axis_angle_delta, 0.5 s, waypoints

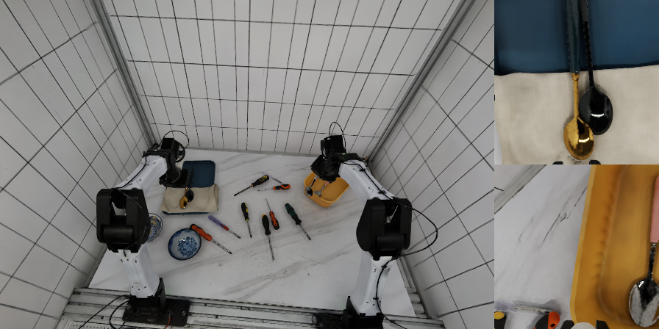R 524 -245 139, 53 4 -84, -50 -79 -36, 14. L 427 330 112, 30 2 -95, 5 -100 -1, 16. Camera -107 21 857, 67 4 -74, 8 -100 2

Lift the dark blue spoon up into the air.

right position: 3.8 -8.3 -0.5; rotation: -0.90 0.19 -0.38 17.6; gripper: 0.0
left position: -1.5 -0.3 -0.8; rotation: -0.22 0.97 0.01 4.6; gripper: 1.6
